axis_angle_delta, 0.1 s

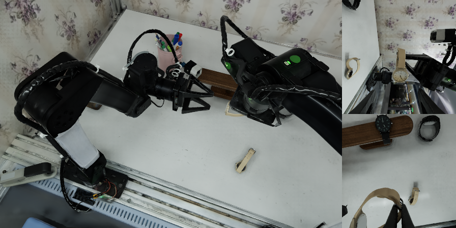R 261 -72 199, 38 -7 -92, -18 -98 0, 7. L 259 42 186, 2 -100 0, 2 0 100, 60. Camera -100 14 714, 47 17 -87, 33 -94 -1

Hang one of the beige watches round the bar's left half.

right position: 0.3 0.3 -0.1; rotation: -0.60 -0.58 -0.56 1.6; gripper: 0.2
left position: 0.0 0.0 0.0; gripper: 6.0
